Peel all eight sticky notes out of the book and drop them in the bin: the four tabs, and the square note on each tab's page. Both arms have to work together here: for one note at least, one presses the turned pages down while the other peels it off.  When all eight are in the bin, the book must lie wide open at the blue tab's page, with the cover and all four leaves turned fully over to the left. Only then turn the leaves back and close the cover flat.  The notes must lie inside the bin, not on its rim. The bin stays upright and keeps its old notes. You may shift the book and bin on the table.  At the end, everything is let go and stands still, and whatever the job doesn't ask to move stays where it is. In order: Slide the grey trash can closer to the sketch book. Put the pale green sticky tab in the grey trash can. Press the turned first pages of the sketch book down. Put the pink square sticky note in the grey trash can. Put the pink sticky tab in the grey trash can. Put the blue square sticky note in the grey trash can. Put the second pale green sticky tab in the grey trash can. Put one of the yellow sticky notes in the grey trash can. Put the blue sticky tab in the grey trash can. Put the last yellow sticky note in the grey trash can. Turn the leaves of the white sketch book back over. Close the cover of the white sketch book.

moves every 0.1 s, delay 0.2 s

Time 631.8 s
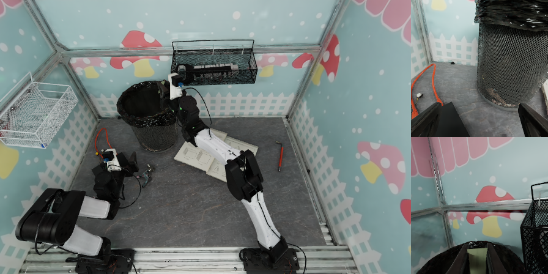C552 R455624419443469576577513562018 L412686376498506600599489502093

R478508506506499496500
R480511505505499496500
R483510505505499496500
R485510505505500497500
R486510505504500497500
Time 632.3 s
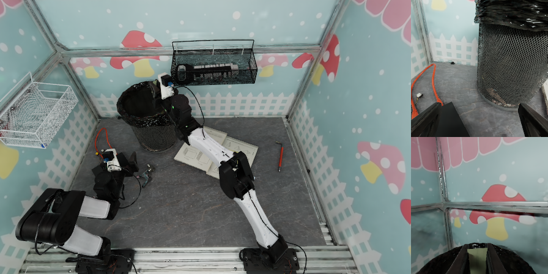C552 R447624421441469575577506564018 L412686376498506600599489502093

R486511504504499498500
R486511504504499498500
R488511504504499499500
R491511504503500499500
R493510503503500500500
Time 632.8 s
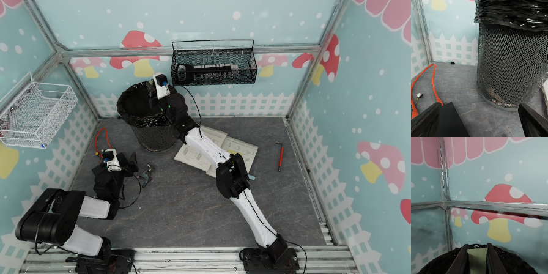C552 R444624421440470574577502564018 L412686376498506600599489502093

R495509503503500500500
R496507503504500501500
R496507503504500501500
R497506502504500501500
R498502501503500501500
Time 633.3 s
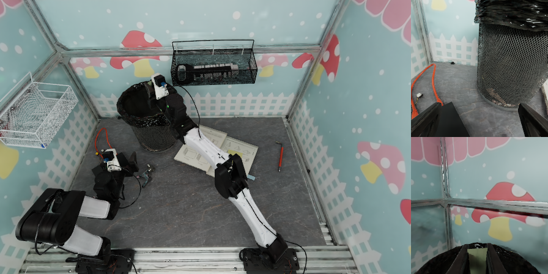C552 R443625421439471574577501564018 L412686376498506600599489502093

R500495499503499502500
R501491498503499502500
R502492498
R501497499
hold
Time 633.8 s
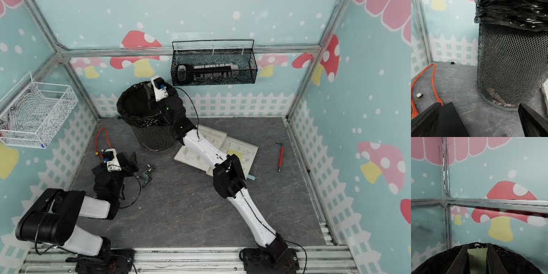C552 R442627422439468573577500564018 L412686376498506600599489502093

R501502501
R501503501
R501503501
R501503501
R501502501
hold
R502498500
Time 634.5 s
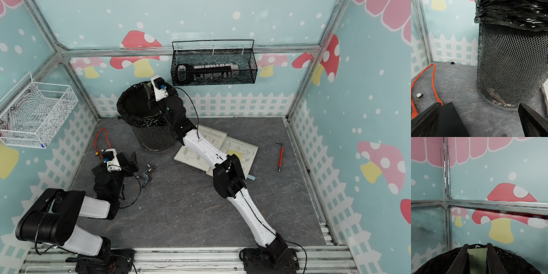C552 R441627422439468572576500565018 L412686376498506600599489502093

R501498500
R501497500
R502495500
R502495500
R502495500
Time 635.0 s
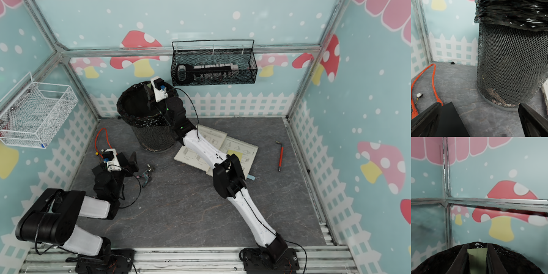C552 R441628422439469572576500565018 L412686376498506600599489502093

R501495499
R501495499500500501517
R501495499500500501517
R502494499500500501511
R502494499
R501494499
R501494498
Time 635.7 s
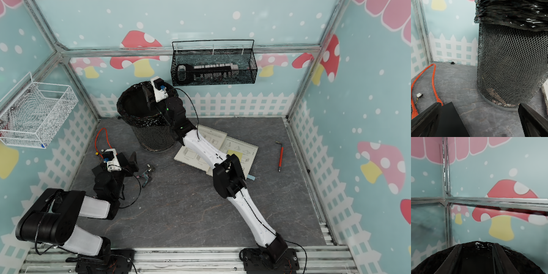C552 R441629422438470573576500565034 L412686376498506600599489502093

R516494497496502500500
R531497496491504499500
R542494493488505498500
R539484495493505501500
R540489497492506501500
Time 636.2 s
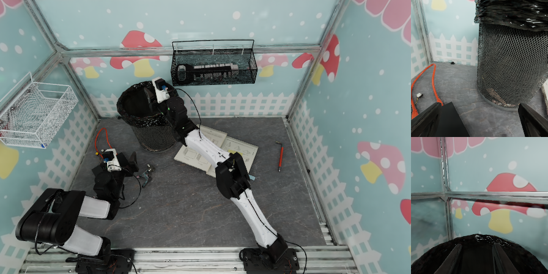C552 R445630421438477575577502564034 L412686376498506600599489502093

R538505498488506499500
R541521499482506496500
R530521500485505496500
R532521499485506497500
R535524497484506496500
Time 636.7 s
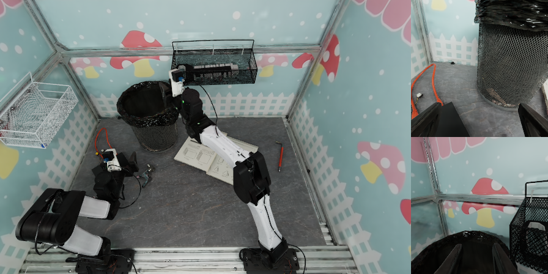C552 R462622418443484581581509559034 L412686376498506600599489502093

R539531496481507495500
R541534495478508495507
R542536494476509495507
R530535495480507496500
R527544495479508495507
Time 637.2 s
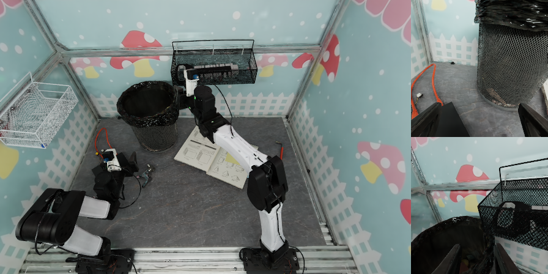C552 R476625415449501586585516550039 L412686376498506600599489502093

R527552494477508494507
R524550495479507494500
R524550493479508494508
R527549492479509495508
R524546491481508495500
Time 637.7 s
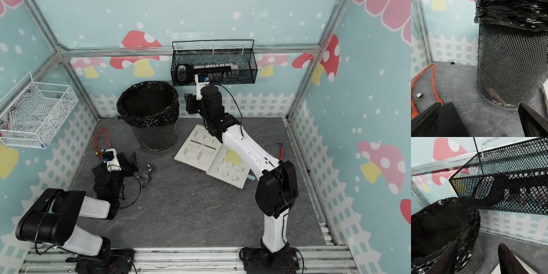C552 R487635412457523587589523538049 L412686376498506600599489502093

R526549490480508495507
R527551490479508495507
R525548490480508495500
R526550489479508495507
R526551487478508494507
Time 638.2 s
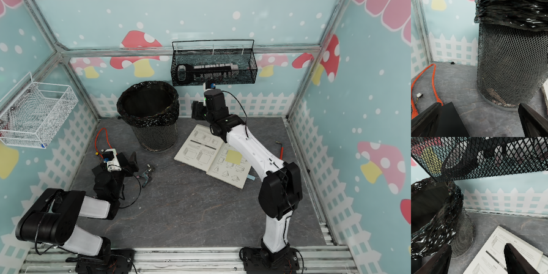C552 R495647409465543583593527525061 L412686376498506600599489502093

R524548488480508495500
R526550488480508494508
R526553488479508494508
R524551489480507494500
R525555488478508494507
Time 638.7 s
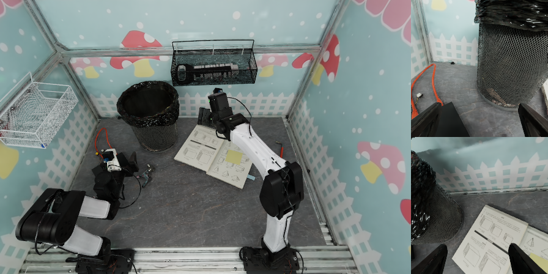C552 R504659405474561575595528511073 L412686376498506600599489502093

R525560488476508494507
R522559490478507494500
R522559489477507494508
R522557488477506494507
R520550488479505495500
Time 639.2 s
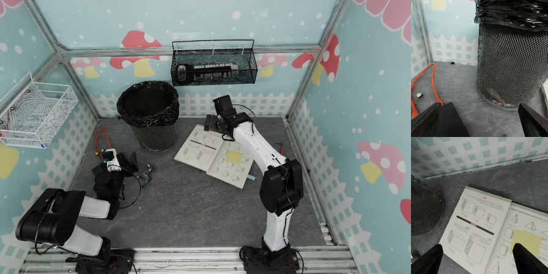C552 R514672401483577562597524496083 L412686376498506600599489502093

R522552487478506495506
R523553485477506495506
R520550486478506496500
R522553484477506495500
R523552483477506496500
